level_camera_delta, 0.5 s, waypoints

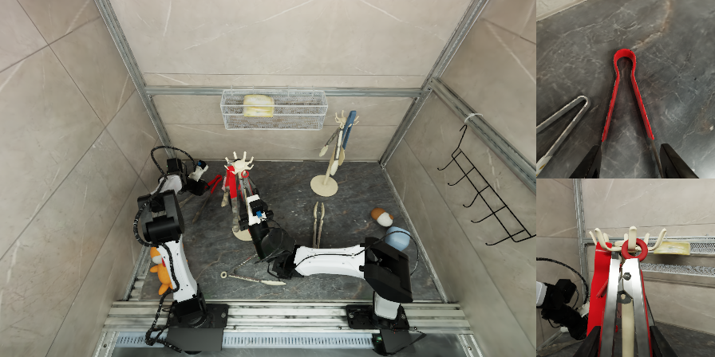R -60 553 387, -36 -22 91, 93 -1 36, 40. L -303 818 638, 33 78 54, 86 -2 -50, 49. Camera 885, 1 77 64, 100 -1 0

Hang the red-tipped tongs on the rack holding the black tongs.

R500498500501500501460 L500500500500500500501
